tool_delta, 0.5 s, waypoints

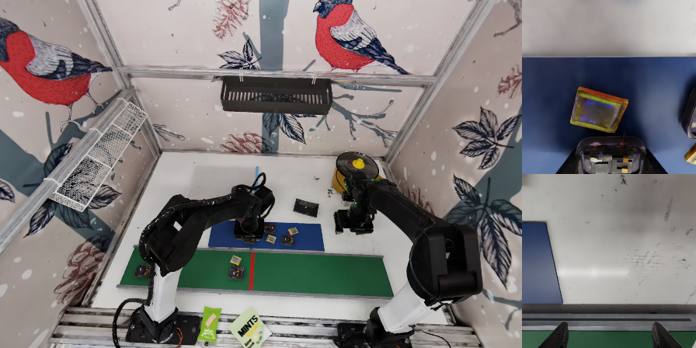R 311 727 369, 0 100 0, 100 0 -4, 64. L -30 791 375, 1 100 1, 100 -1 -3, 50. Camera 809, 1 75 66, 100 -1 0

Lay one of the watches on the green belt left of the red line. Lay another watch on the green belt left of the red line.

R500500500500500500501 L500500478500500500489
